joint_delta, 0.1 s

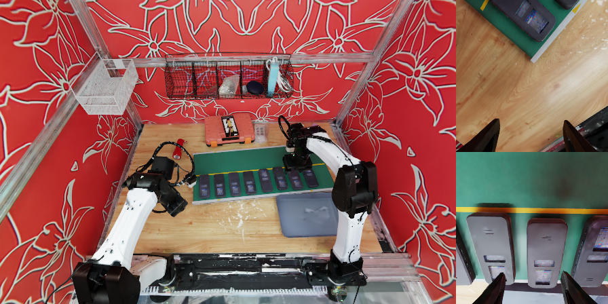R joints 14 119 101 -72 0 8, 389 -211 84, 1 1 -100, 11 -99 -1, 61. L joints -5 68 58 -68 3 40, 221 272 140, 20 -8 -98, -71 -70 -9, 66. Camera -99 63 864, 61 2 -79, 0 -100 -2

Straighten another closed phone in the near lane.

R543511541461503551501 L500500500500500500501
